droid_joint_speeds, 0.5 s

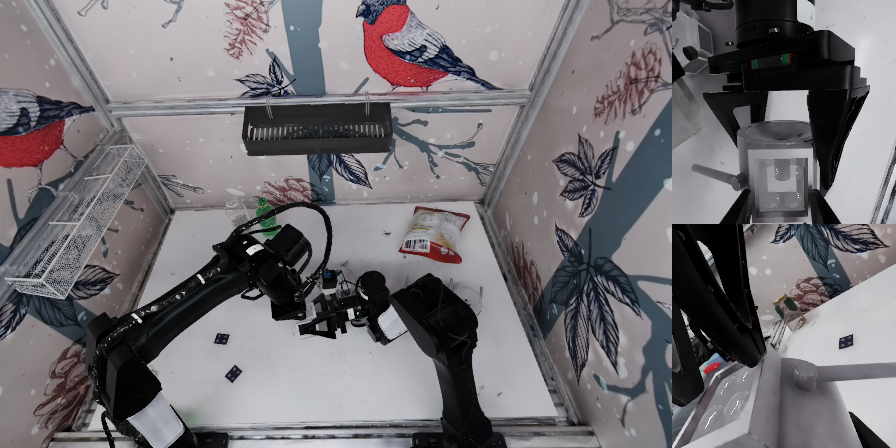R joints 32 121 44 74 -74 33, 254 35 125, -26 96 0, 78 21 -59, 78. L joints -40 99 93 -71 11 36, 256 43 185, 4 -27 -96, -98 -21 2, 37. Camera -97 -62 895, 65 2 -76, 0 -100 -3

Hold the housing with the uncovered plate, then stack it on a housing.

[0.00, 0.00, 0.00, 0.00, 0.00, 0.00, 0.31, 0.00, 0.00, 0.07, -0.07, 0.00, 0.00, 0.66]
